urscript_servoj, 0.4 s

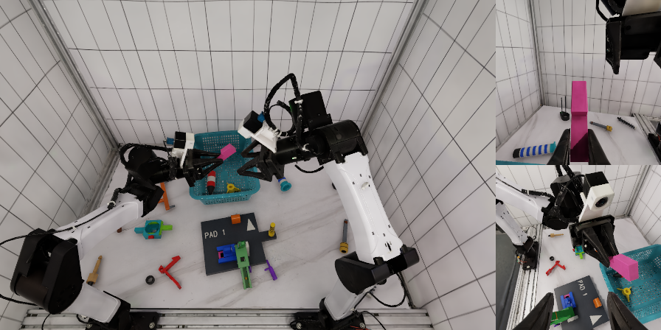R joints 22 96 127 -79 -49 -38, 273 -55 428, 11 86 -49, 99 -15 -5, 52. L joints -22 87 60 39 57 -11, 337 20 366, 19 -98 11, -98 -19 2, 15. Camera -123 -60 886, 65 0 -76, 0 -100 0
servoj([0.3886, 1.6699, 2.2194, -1.3840, -0.8613, -0.6553]) # right
rq_move(112) # right
servoj([-0.3834, 1.5237, 1.0546, 0.6890, 0.9914, -0.1905]) # left
rq_move(216) # left

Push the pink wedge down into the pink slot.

servoj([0.3799, 1.6857, 2.2277, -1.4493, -0.9085, -0.6950]) # right
rq_move(110) # right
servoj([-0.4088, 1.4082, 1.0217, 0.3491, 1.1475, -0.1141]) # left
rq_move(255) # left
